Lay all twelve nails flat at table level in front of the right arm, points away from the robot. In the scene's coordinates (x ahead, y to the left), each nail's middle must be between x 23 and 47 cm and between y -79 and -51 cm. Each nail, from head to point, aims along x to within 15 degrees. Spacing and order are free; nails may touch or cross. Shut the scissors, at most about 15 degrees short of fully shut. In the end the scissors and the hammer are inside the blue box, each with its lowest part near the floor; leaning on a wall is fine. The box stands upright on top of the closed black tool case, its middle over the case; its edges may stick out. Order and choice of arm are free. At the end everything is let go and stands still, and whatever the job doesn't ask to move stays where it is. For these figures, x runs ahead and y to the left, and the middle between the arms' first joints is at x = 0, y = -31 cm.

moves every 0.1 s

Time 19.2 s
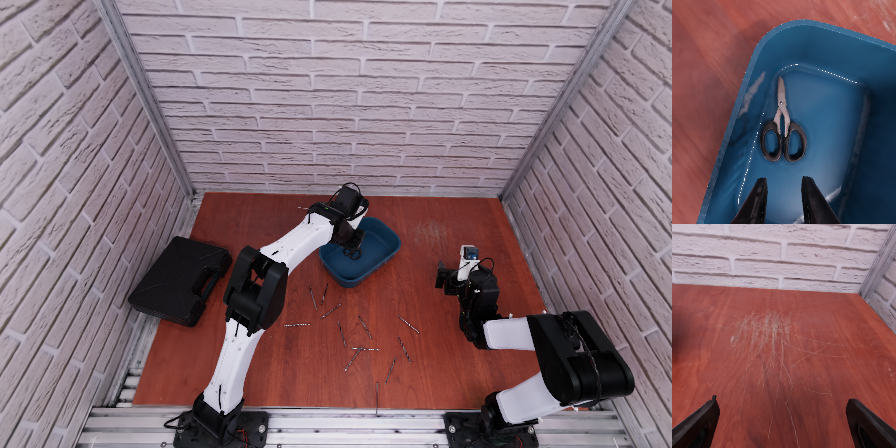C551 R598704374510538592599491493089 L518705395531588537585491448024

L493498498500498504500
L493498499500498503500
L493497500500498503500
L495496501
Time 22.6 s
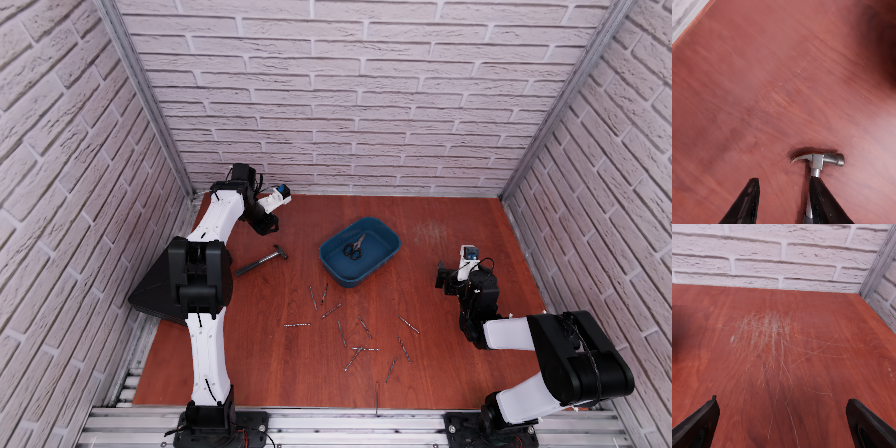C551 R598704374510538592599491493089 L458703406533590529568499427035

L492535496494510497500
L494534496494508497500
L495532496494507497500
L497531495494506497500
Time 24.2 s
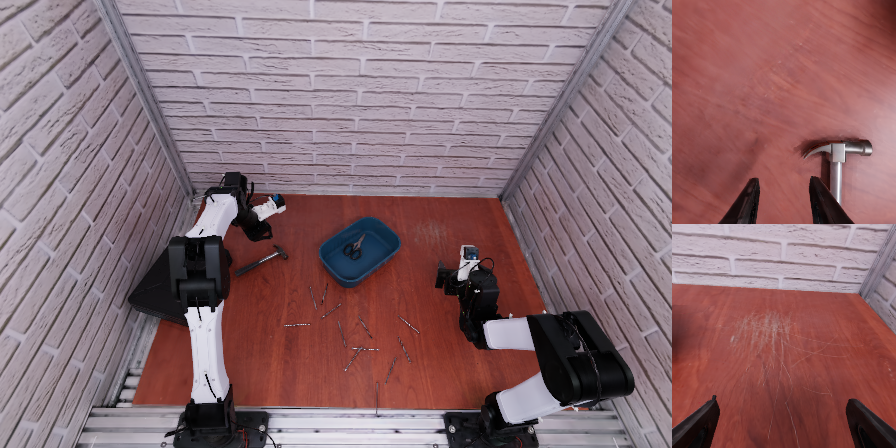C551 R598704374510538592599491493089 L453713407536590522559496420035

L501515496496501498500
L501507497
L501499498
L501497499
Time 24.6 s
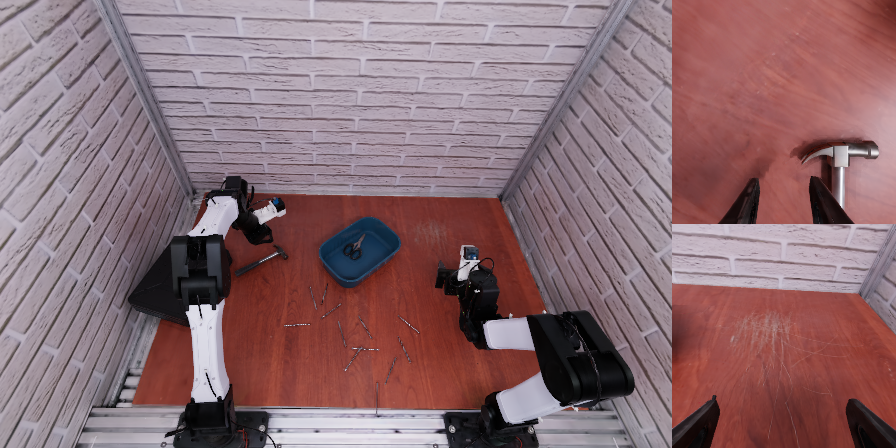C551 R598704374510538592599491493089 L453717406538590520559493419035

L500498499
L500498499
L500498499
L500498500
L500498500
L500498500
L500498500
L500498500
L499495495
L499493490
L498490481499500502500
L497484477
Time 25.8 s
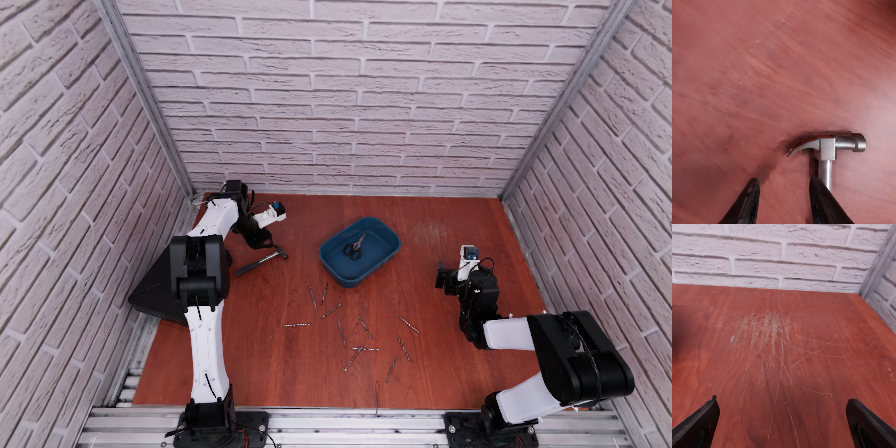C551 R598704374510538592599491493089 L453718401538591516559490420035

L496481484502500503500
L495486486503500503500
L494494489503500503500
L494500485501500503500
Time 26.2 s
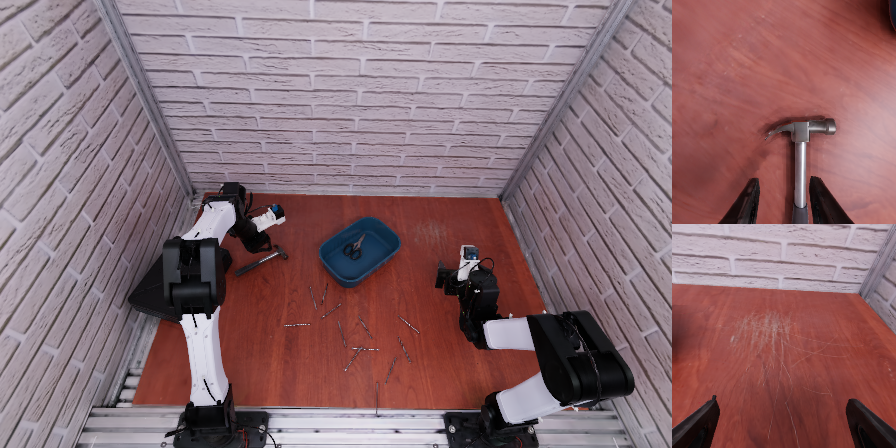C551 R598704374510538592599491493089 L453715397538591516558490419035

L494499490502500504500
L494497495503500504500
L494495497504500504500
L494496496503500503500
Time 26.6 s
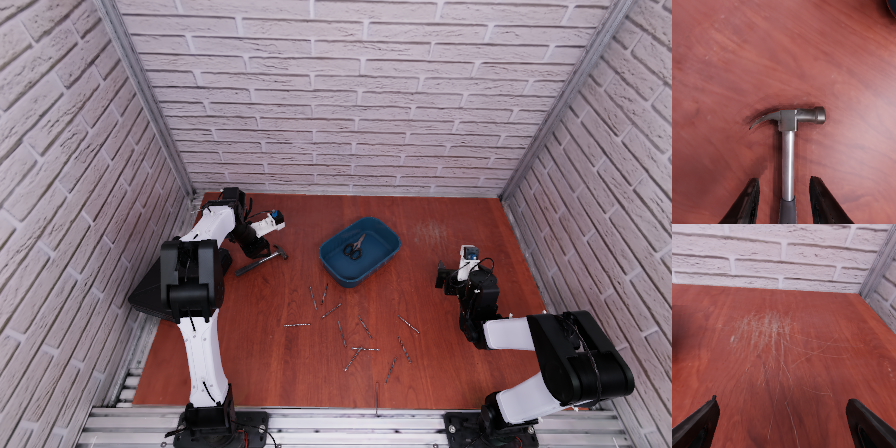C551 R598704374510538592599491493089 L453717392537592515558490420035

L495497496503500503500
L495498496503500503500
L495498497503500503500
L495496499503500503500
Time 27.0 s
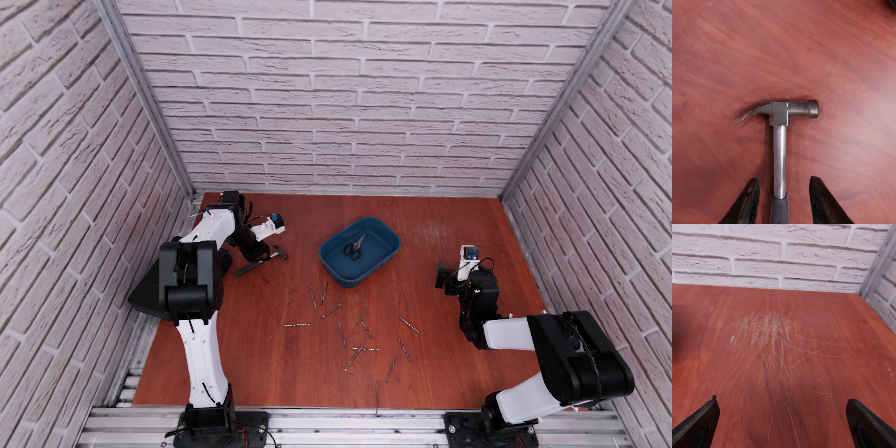C551 R598704374510538592599491493089 L453718390536592514558489419035

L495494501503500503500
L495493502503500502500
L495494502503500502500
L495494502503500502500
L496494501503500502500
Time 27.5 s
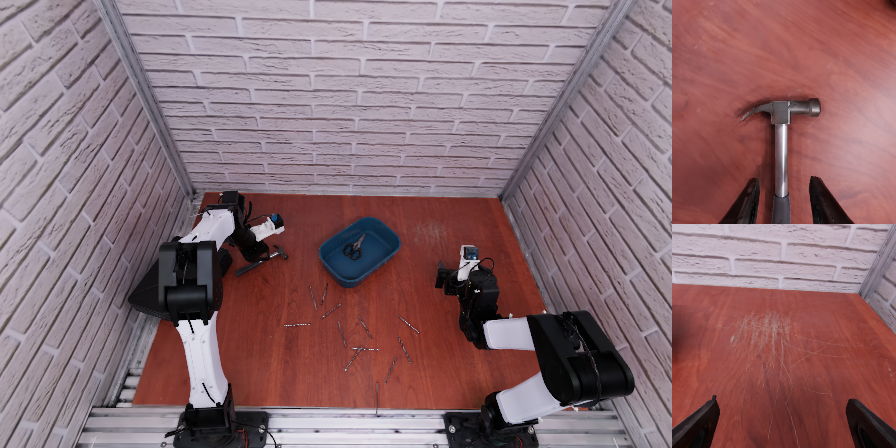C551 R598704374510538592599491493089 L452718390536592515558490419035

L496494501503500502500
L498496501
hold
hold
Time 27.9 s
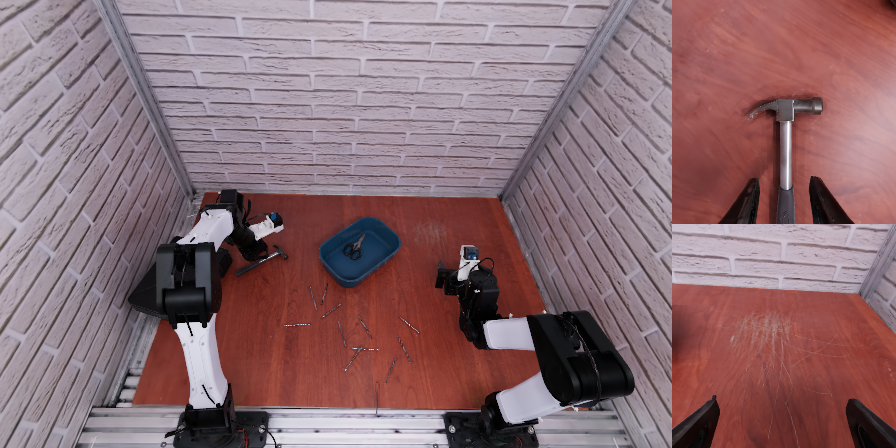C551 R598704374510538592599491493089 L451716391534592517558494419035

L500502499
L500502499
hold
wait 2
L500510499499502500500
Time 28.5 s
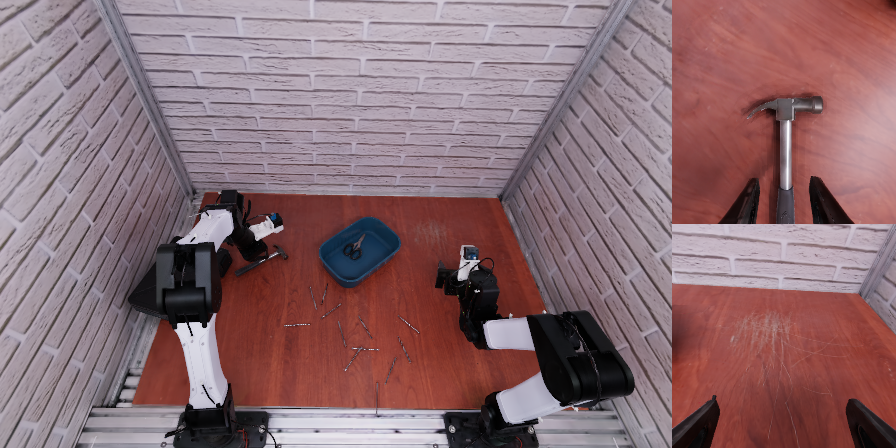C551 R598704374510538592599491493089 L451716390534592517558494419035

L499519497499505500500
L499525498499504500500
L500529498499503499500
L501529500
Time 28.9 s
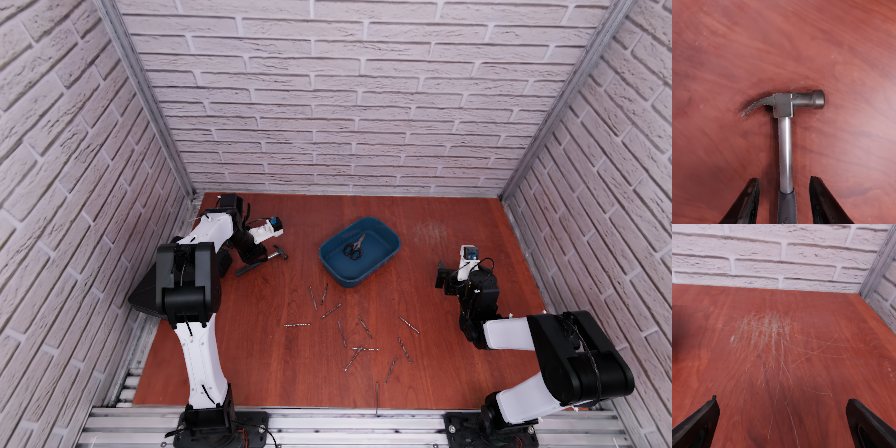C551 R598704374510538592599491493089 L451719390534593518556495417035

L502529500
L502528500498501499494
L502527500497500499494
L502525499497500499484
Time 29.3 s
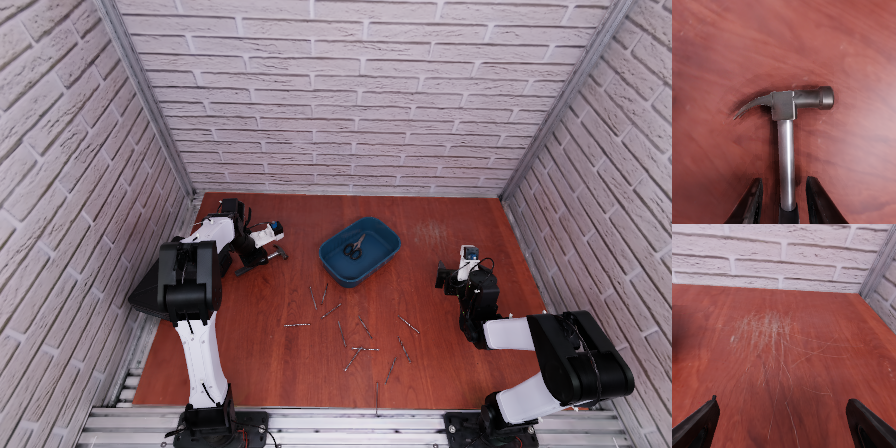C551 R598704374510538592599491493089 L451724390534592518555496417028

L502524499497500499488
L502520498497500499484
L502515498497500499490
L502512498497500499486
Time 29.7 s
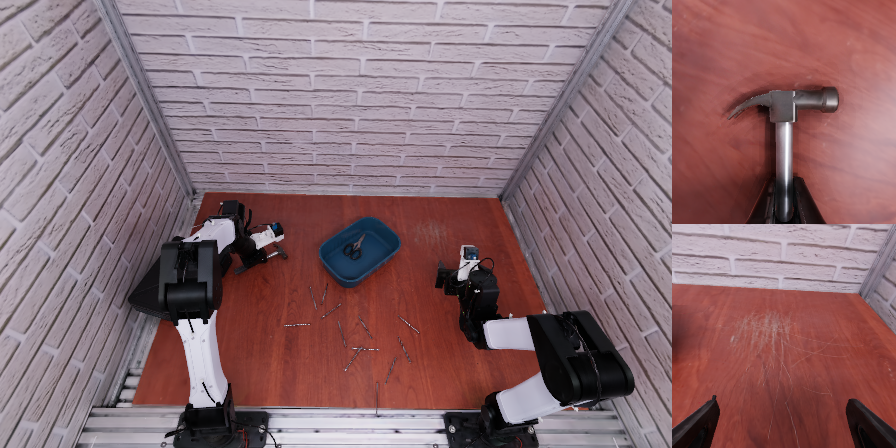C551 R598704374510538592599491493089 L451726391534592518555496417011

L502511497496500499489
L502506497497500499490
L502501496497500499490
L502491496497500499490
L502482496497500499490
L502473496497500499490
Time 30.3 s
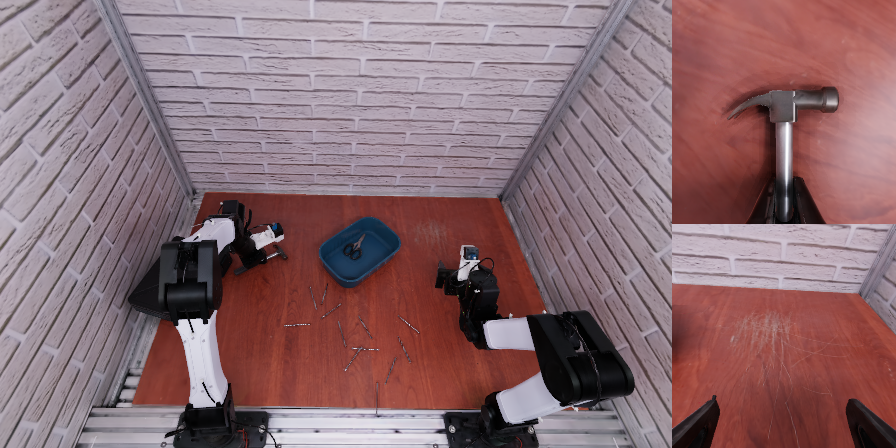C551 R598704374510538592599491493089 L451725389534593516555494417011

L502464498
L501467501
L502474503
L502484503
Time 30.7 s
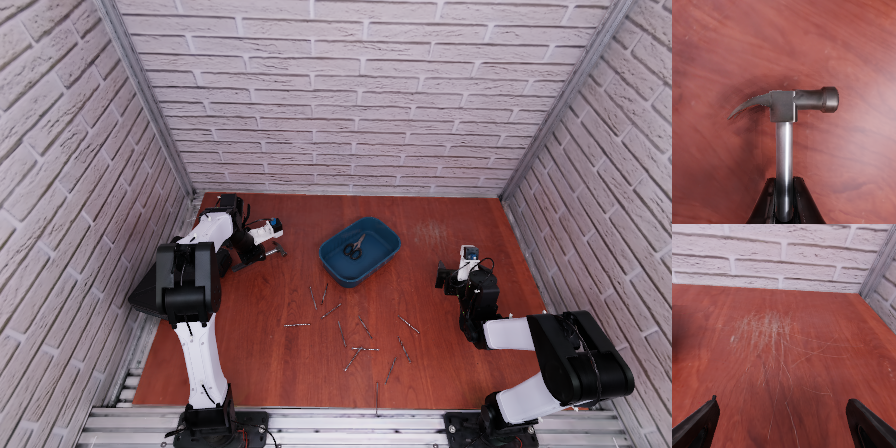C551 R598704374510538592599491493089 L451719388534593515555493417011

L502489503
L502490504
L502490505
L502491505
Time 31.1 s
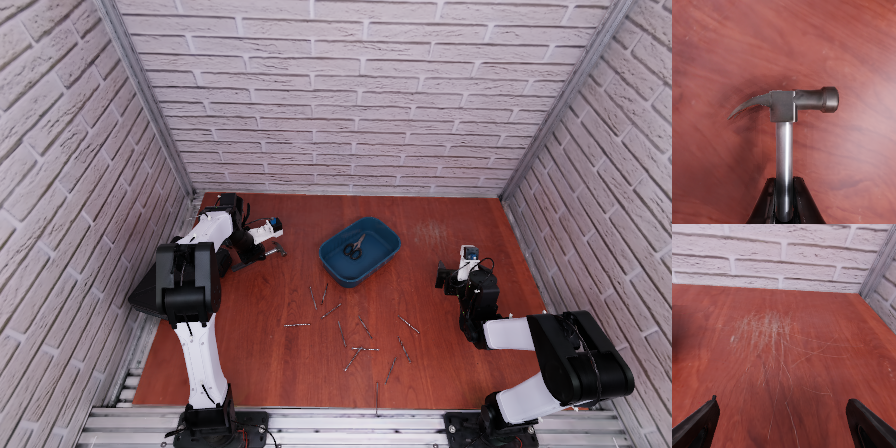C551 R598704374510538592599491493089 L451718388534593515555493417011

L502493504
L502495502
L502496501
L502497501
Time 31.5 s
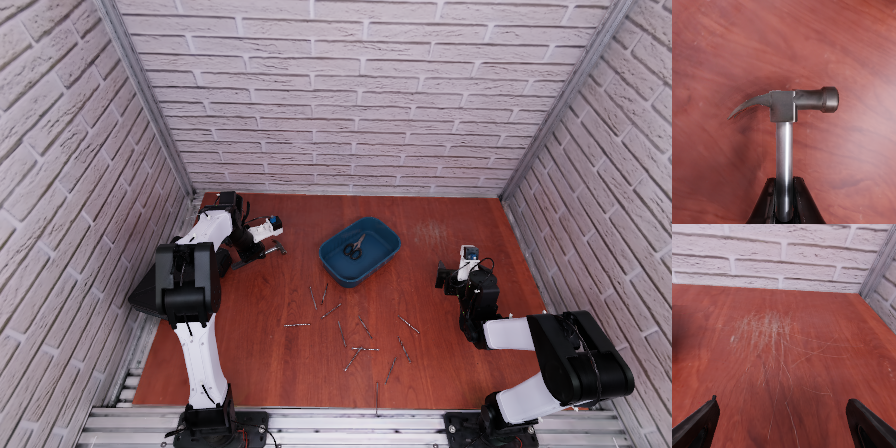C551 R598704374510538592599491493089 L450717389534593515555494417011

L502498501
L502499501
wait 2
L506495500
L511491501
L519484501
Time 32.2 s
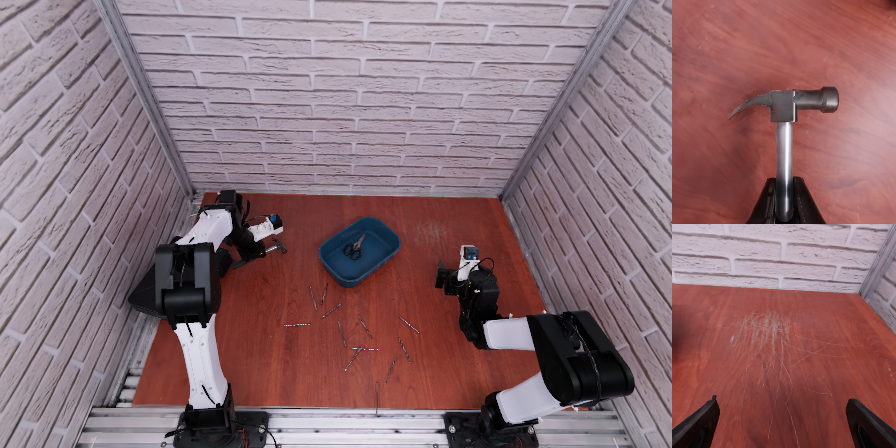C551 R598704374510538592599491493089 L452715389534593516556494417011

L525479502
L530475501
L531475500499498500490
L531478499498496501490
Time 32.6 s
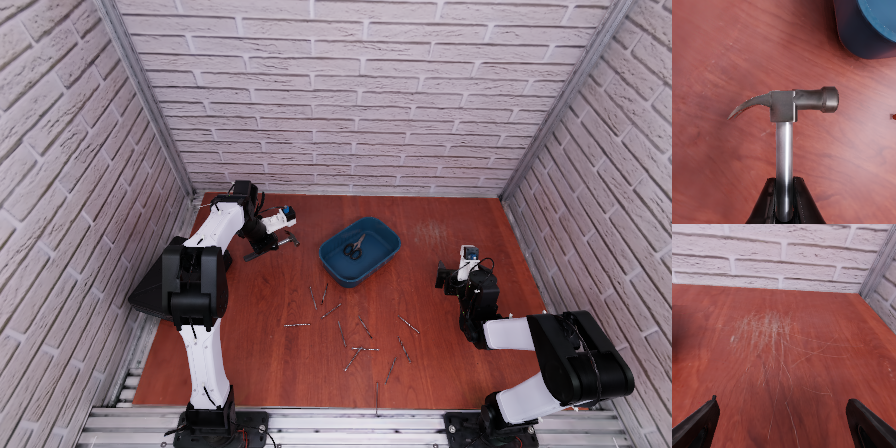C551 R598704374510538592599491493089 L463707391536592517554494416011

L531480499498495501490
L532485499498495502490
L532489500498495502490
L533493501498494503490
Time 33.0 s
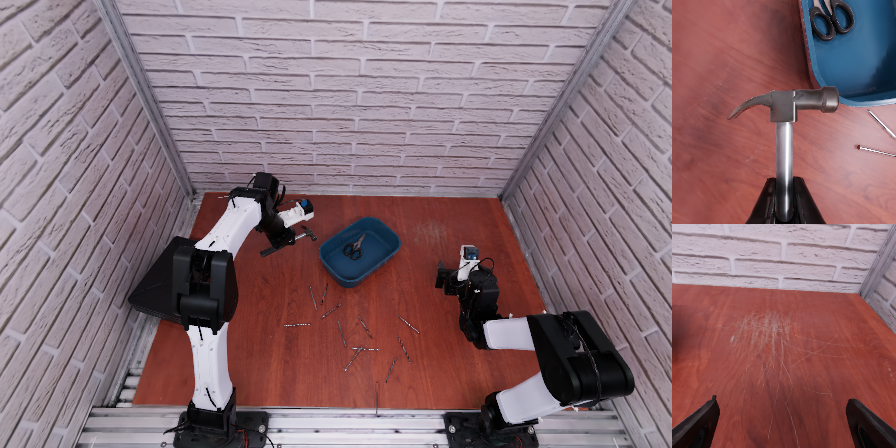C551 R598704374510538592599491493089 L476700390537591517555493417011

L533498503498494503490
L534504504498494503490
L534512505497494504490
L534519506496494504490
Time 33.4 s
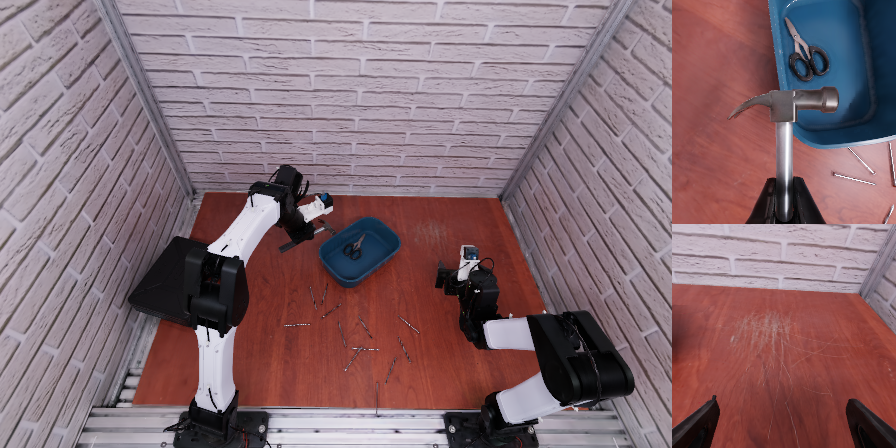C551 R598704374510538592599491493089 L489693391538591520556495417011

L534524507495494504490
L534526507495494505490
L534524507496494505490
L533522508497494505490
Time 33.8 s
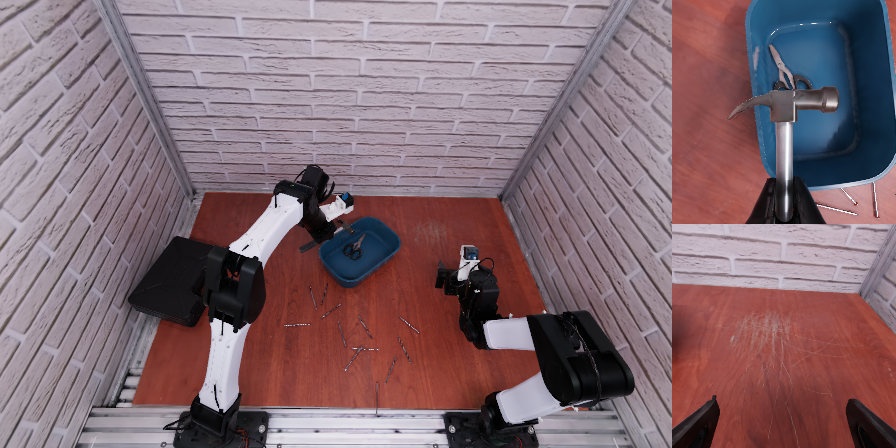C551 R598704374510538592599491493089 L501694391537591519557493418011

L532522507497494505490
L527523507497494505490
L522524507497494505490
L517525506497494505490
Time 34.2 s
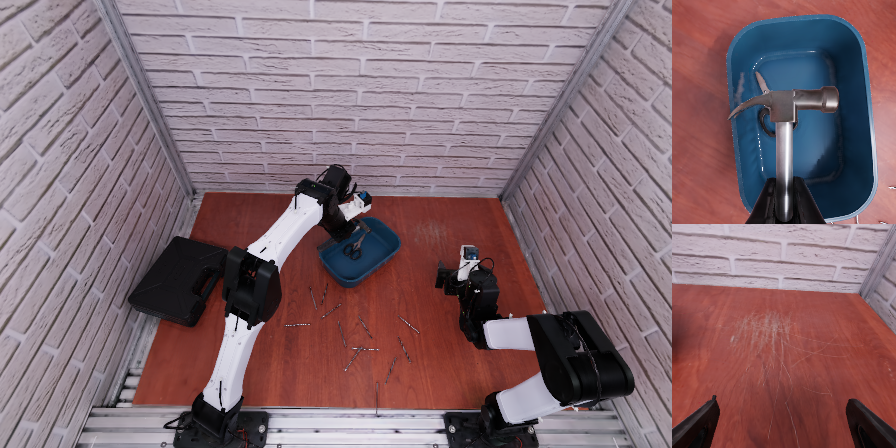C551 R598704374510538592599491493089 L514694392537591520559493419011

L514525507497495505490
L513525507497495506490
L513526507497496506490
L513528505497496506490
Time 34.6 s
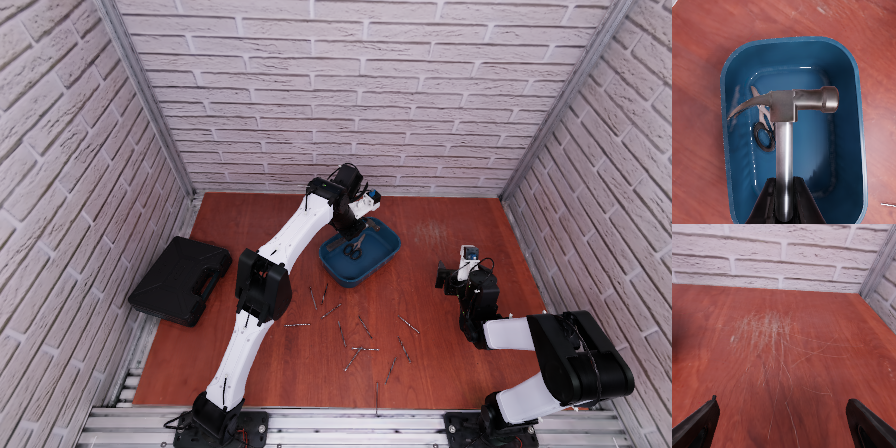C551 R598704374510538592599491493089 L521694393537591520561493421011

L512530503497497506490
L511532504497496506490
L512533506498496506490
L513540507498496506490
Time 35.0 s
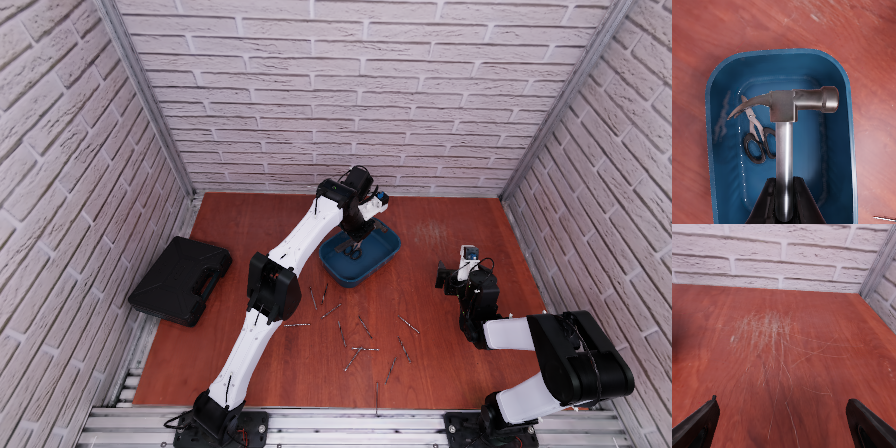C551 R598704374510538592599491493089 L526695393537591520562493422011

L515547506498496506490
L511551505498496506490
L507551507499496505490
L503549509500497504490
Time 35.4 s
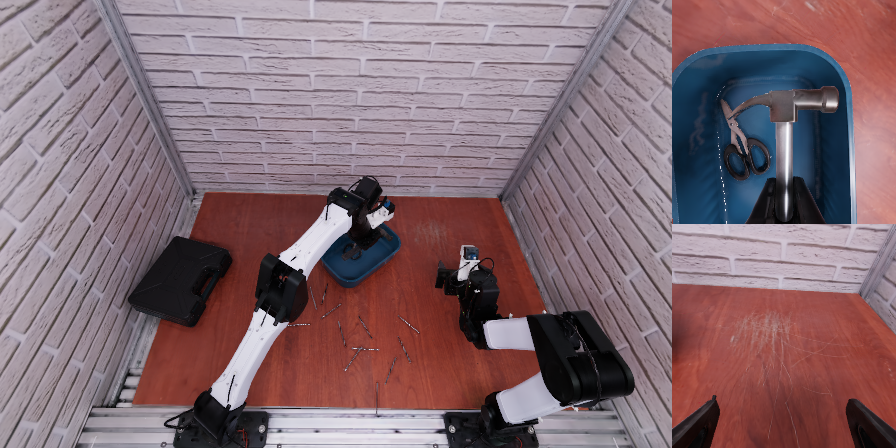C551 R598704374510538592599491493089 L531705391534592517562491422011

L500545511501497504490
L501540512503497502490
L501538512504498502490
L500539510504498502490
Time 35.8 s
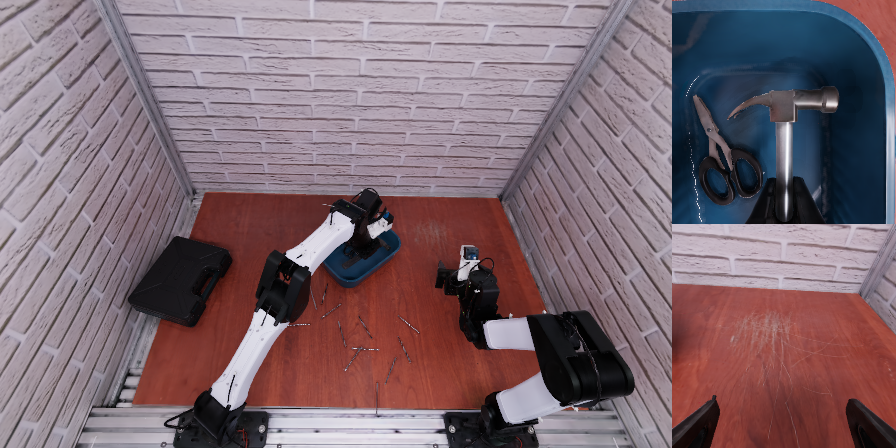C551 R598704374510538592599491493089 L531716390533593515563490423011

L500532511505498502490
L501525512506498501490
L501520512506498501490
L500518511505498501490
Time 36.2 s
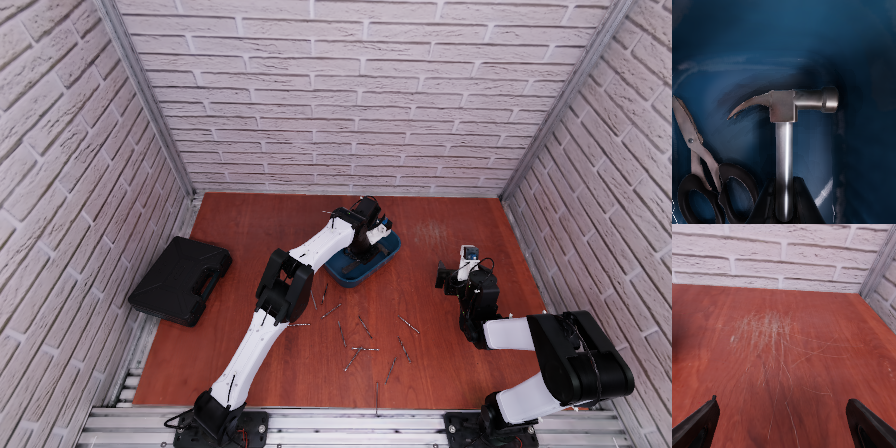C551 R598704374510538592599491493089 L532722391533593516563491423011

L498517510504498502490
L497515509503498502514
L496515507503498503500
L496514505502498503516
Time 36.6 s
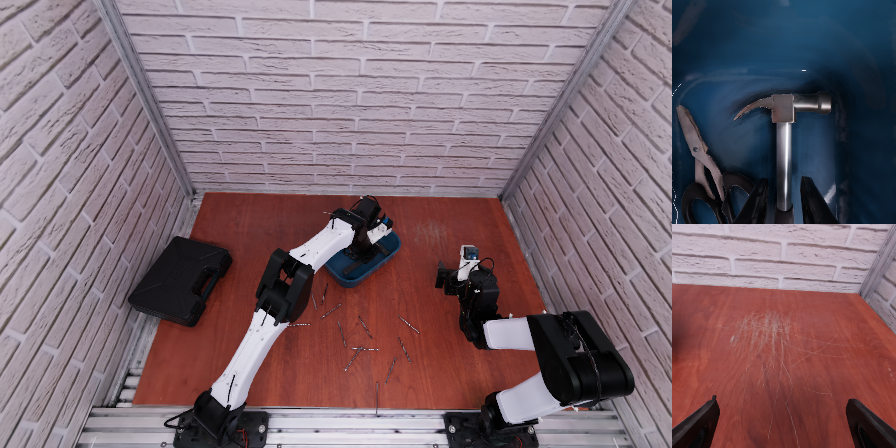C551 R598704374510538592599491493089 L533722393535592518563491423024

L495514503501498504505
L493509501501498504500
L491503501500498504500
L489491499500498504500
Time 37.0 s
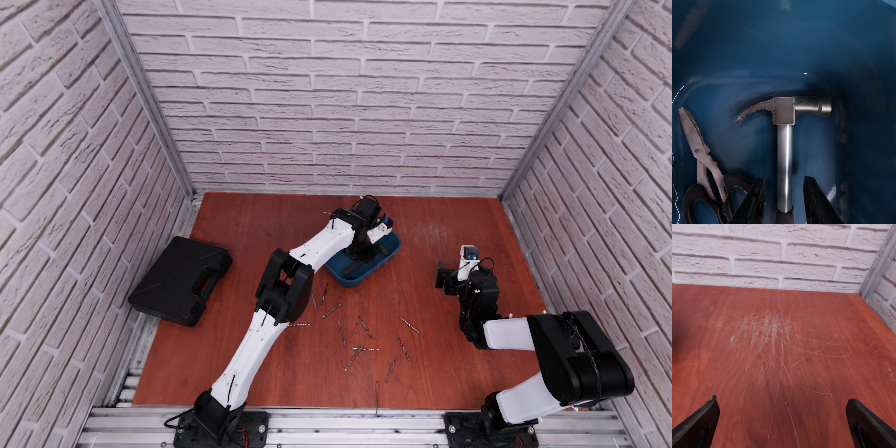C551 R598704374510538592599491493089 L533722393535592518563491423027

L488479497501498504500
L489467497502498504500
L489460498502498503500
L488463499502498503500
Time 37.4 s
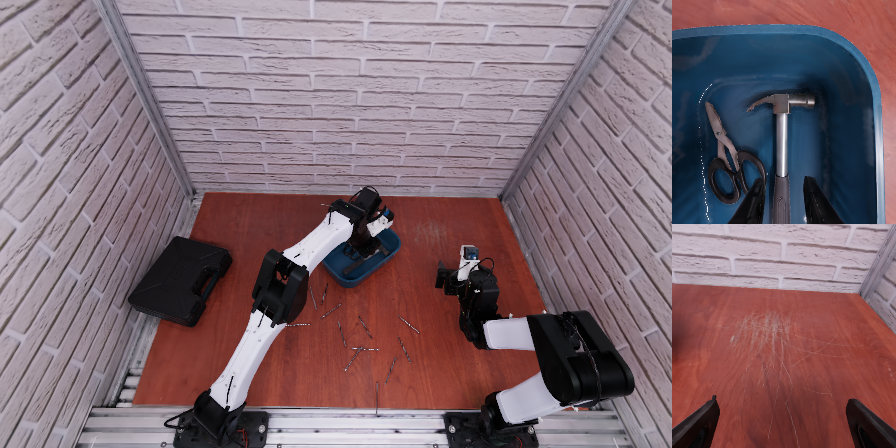C551 R598704374510538592599491493089 L532710392536591520563492423027

L486471496500498505500
L486489496498498506500
L487502497498498506500
L488513498498498506500
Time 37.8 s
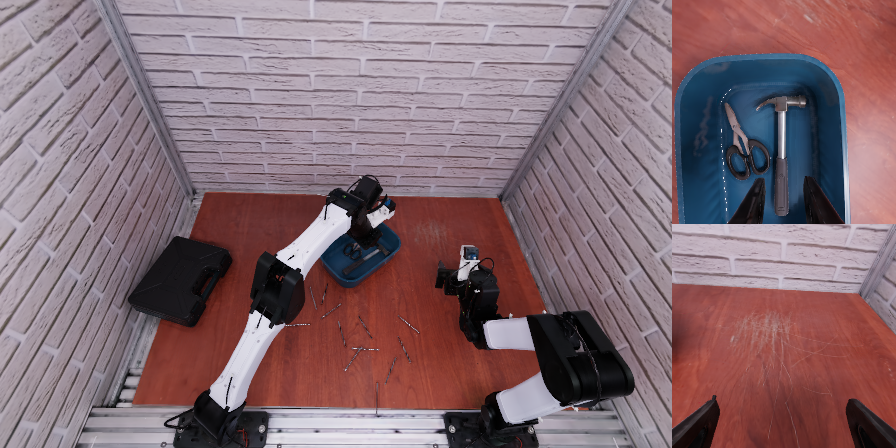C551 R598704374510538592599491493089 L531701391536591521563492423027

L489517499498498506500
L490515501498498506500
L491512502499498505500
L492511503500499504500
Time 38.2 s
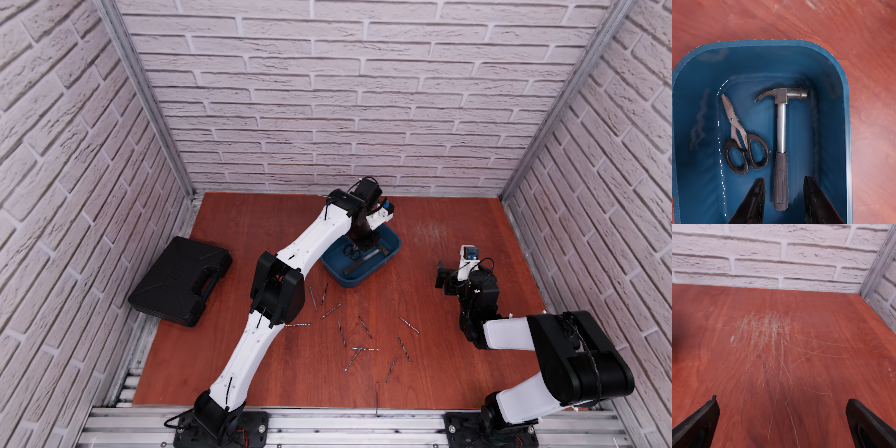C551 R598704374510538592599491493089 L530702390534592519564493423027

L495510504500499503500
L496509503
L498507503
L499507501
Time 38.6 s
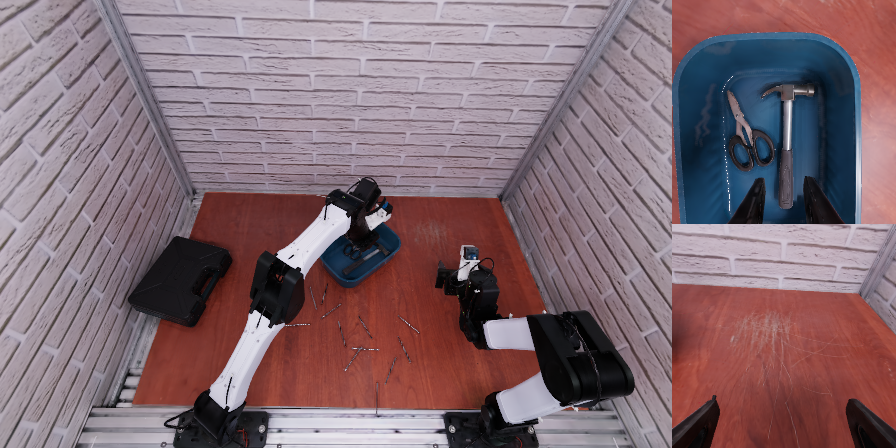C551 R598704374510538592599491493089 L528703391532593520565494424027

L501506501
L501506500
L501505500
L501505500
L501505500
L501505500
L501505499
L501502499
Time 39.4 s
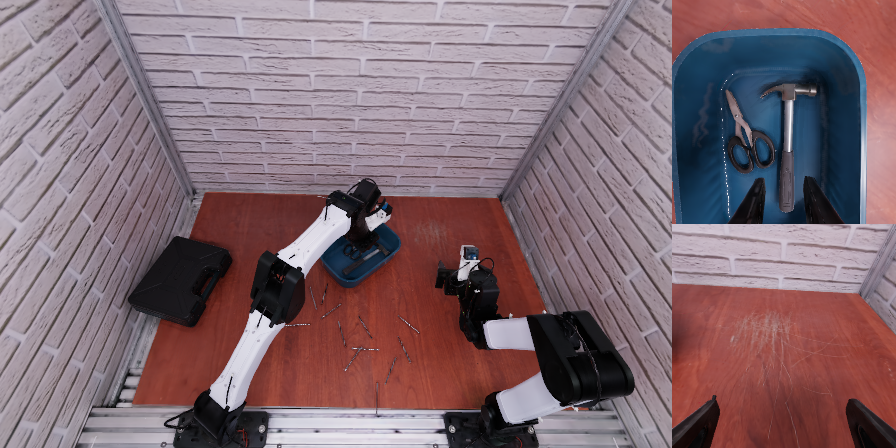C551 R598704374510538592599491493089 L528704391531593520565494424027

hold
hold
L499498498499497500513
L497497496497493500513
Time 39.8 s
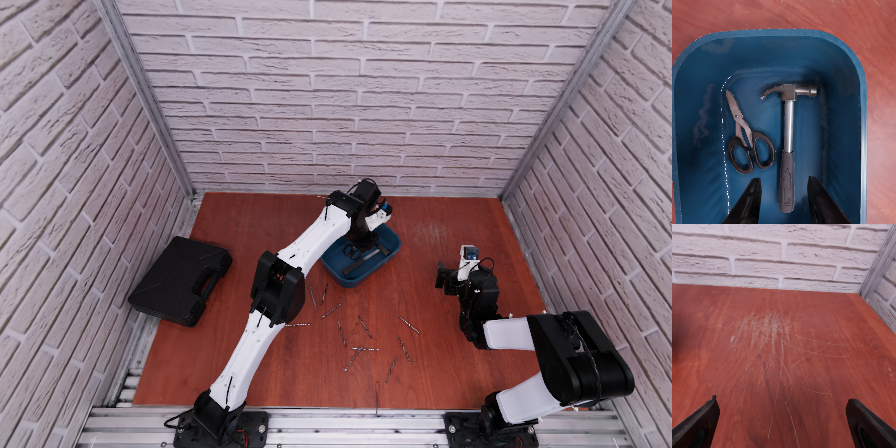C551 R598704374510538592599491493089 L528704391531593520565494424036

L493494494496487499507
L490492491494481499500
L487488489493477500500
L486476490495474499500
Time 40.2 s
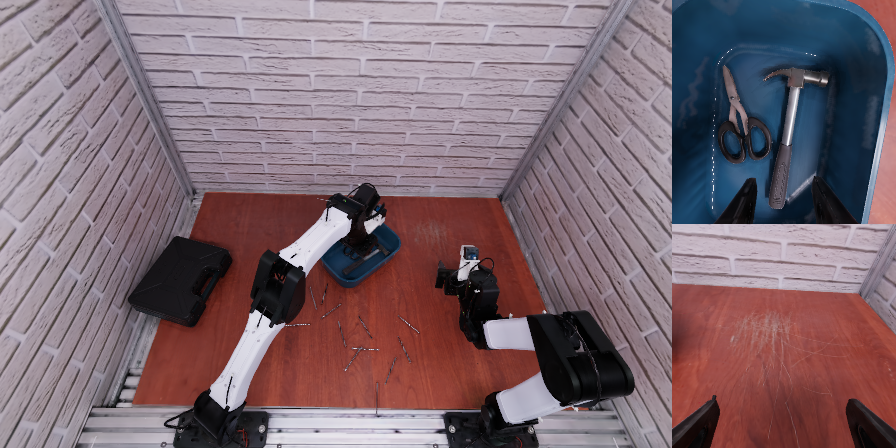C551 R598704374510538592599491493089 L526708389528595517574490434039

L485471489496472498500
L484468488497471498500
L483468486497470498500
L484470487498470498500
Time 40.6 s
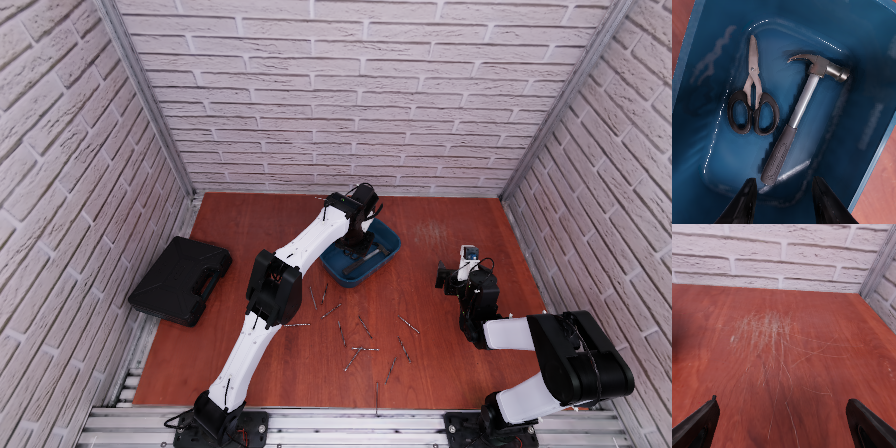C551 R598704374510538592599491493089 L522706386524596517588486455039

L483474486498470498500
L483477486498470498500
L483478487499470498500
L483477489500469498500
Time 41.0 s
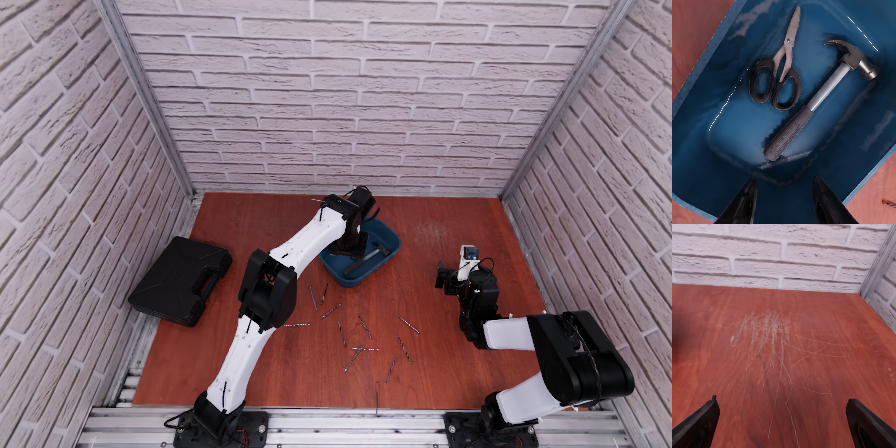C551 R598704374510538592599491493089 L517705381518597517597485482039

L484477490501469498500
L484478490501469498500
L483479489502469498500
L483481489502469498500
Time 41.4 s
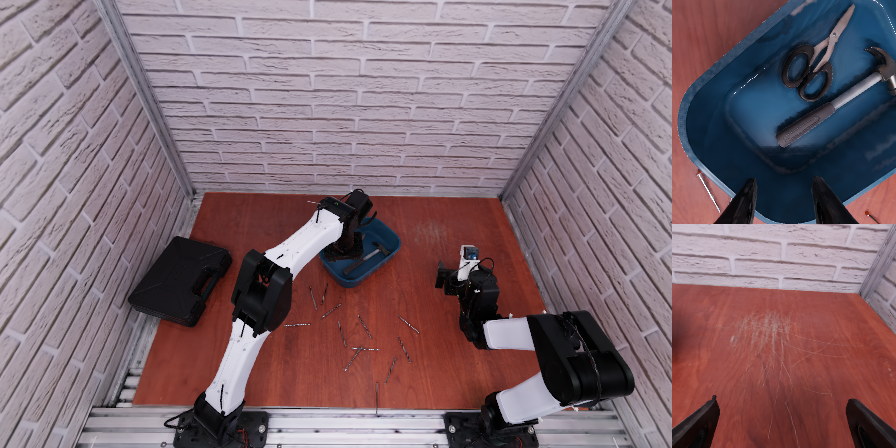C551 R598704374510538592599491493089 L512705377512598518598485513039

L483482489503469499500
L484482491503470499500
L484484491504470499500
L486485491504473499500
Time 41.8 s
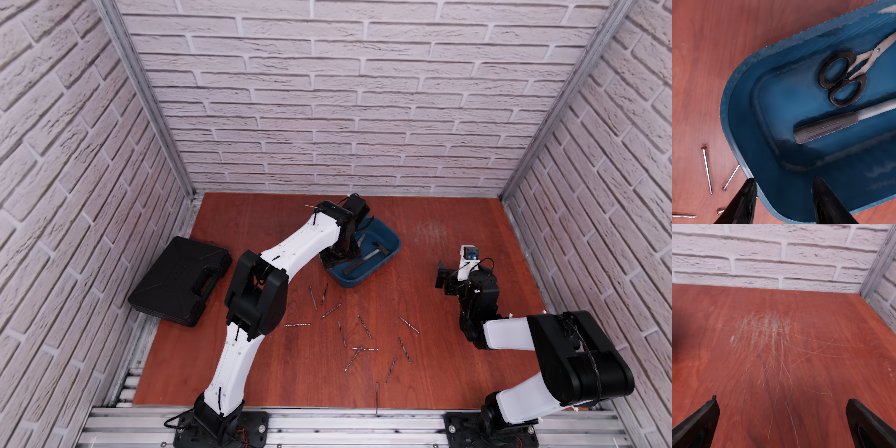C551 R598704374510538592599491493089 L508706374507598520591485539039

L488485492504477499500
L490484494505480499500
L490484494505482499500
L491484494505484500500
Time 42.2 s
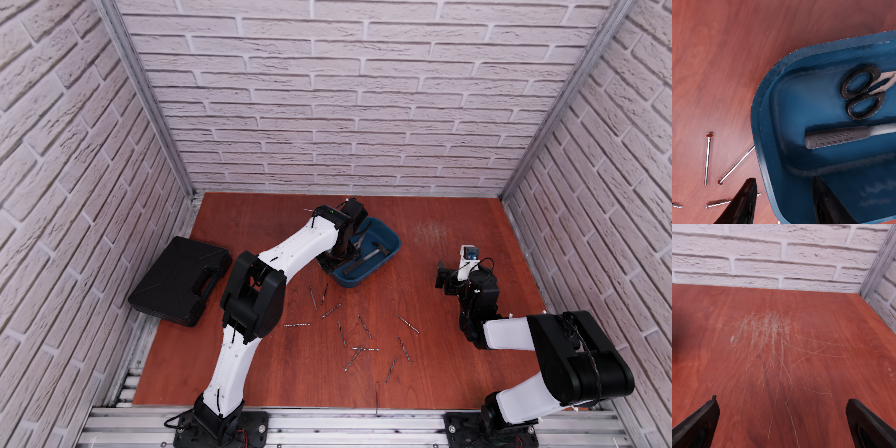C551 R598704374510538592599491493089 L506707373504598521582485555039

L492483494504486500500
L492484495504486500500
L492484495504489500500
L492484495504491501500
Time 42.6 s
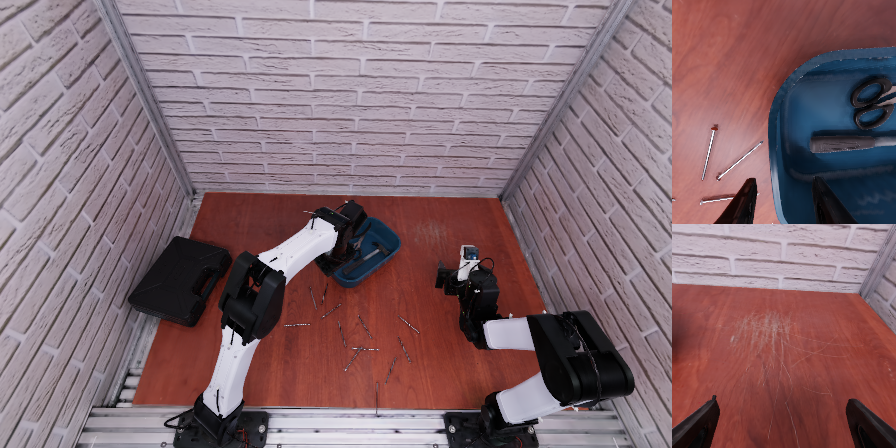C551 R598704374510538592599491493089 L505708372502598522575485564039

L494482496504494501500
L495481497504496501500
L496481497504497501500
L496482497504498501500
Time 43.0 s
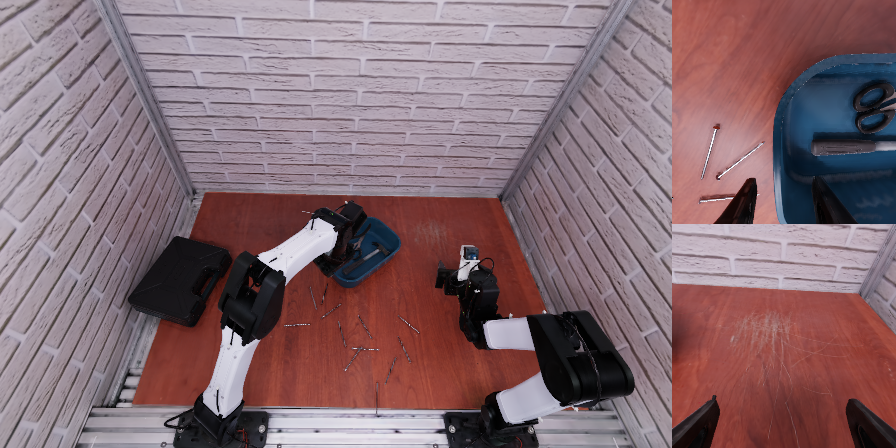C551 R598704374510538592599491493089 L505708372501597522573484566039

L496481497504498501500
L496484496503498501500
L496490497
L496499497
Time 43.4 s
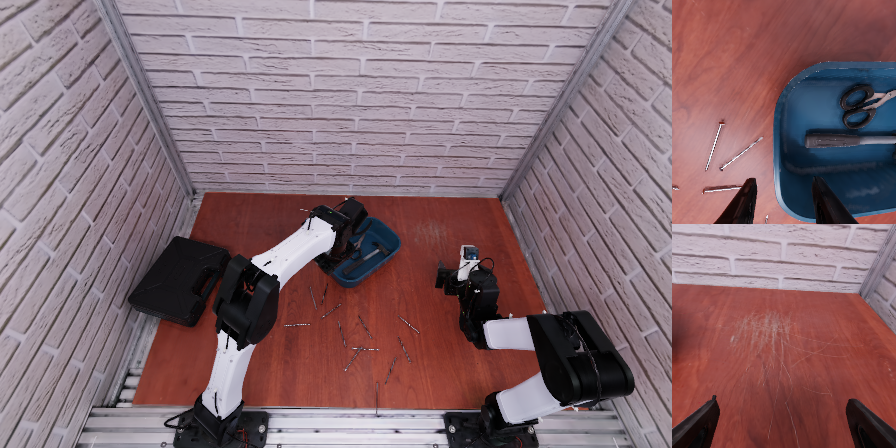C551 R598704374510538592599491493089 L504702372501596527572481566039

L498503498
L499504499
L500503500
L501503500
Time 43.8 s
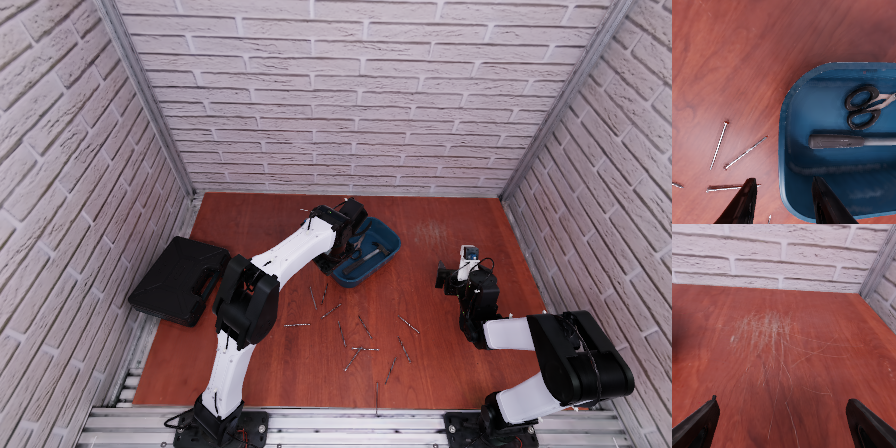C551 R598704374510538592599491493089 L504703371499597526572482567039

L501503500
L501503501
L501503501
L501503501
L501503500
L501503501
L501503501
L501503500
L501502500
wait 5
L501507502
L501515503
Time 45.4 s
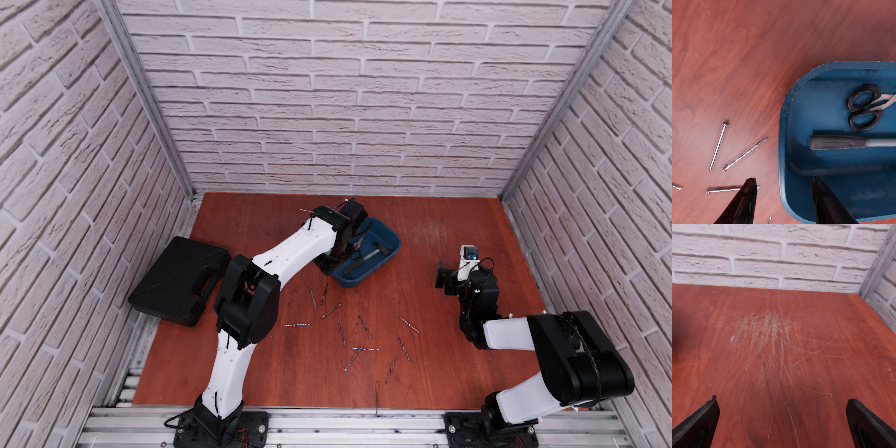C551 R598704374510538592599491493089 L504704371499597526572482567039

L500527505500501499500
L499537505
L499537507
L501531508501502499500
